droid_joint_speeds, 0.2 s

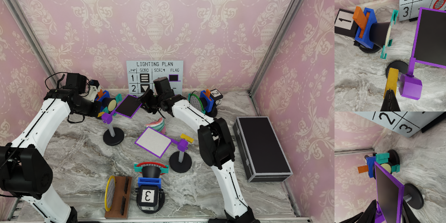R joints 30 132 113 -15 -26 73, 511 78 166, 41 75 -53, -25 -46 -85, 35. L joints -4 99 92 -52 5 8, 431 257 203, 50 -13 -86, -24 -97 0, 0. Camera -127 -39 879, 63 -1 -77, -1 -100 1

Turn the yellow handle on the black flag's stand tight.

[0.00, -0.01, 0.03, -0.04, 0.01, 0.00, 0.63, 0.00, -0.02, -0.15, 0.13, -0.01, -0.03, 1.00]
